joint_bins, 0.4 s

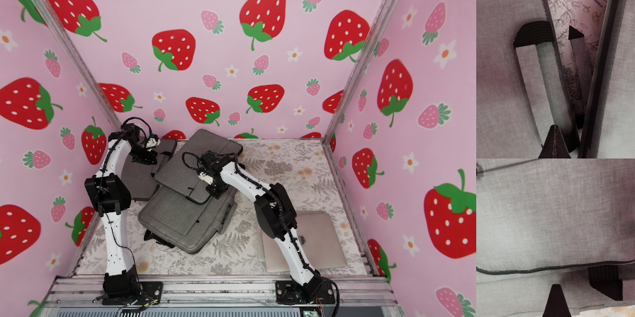R joints 41 128 113 -63 -2 -13, 367 17 79, 14 17 -97, 80 -60 1, 0. L joints 8 143 140 -73 14 25, 536 339 84, 26 -21 -94, -34 -93 12, 0. Camera -92 -88 879, 63 1 -78, 0 -100 -2

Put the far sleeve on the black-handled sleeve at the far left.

129 133 134 128 128 129 0 123 132 135 120 124 131 0
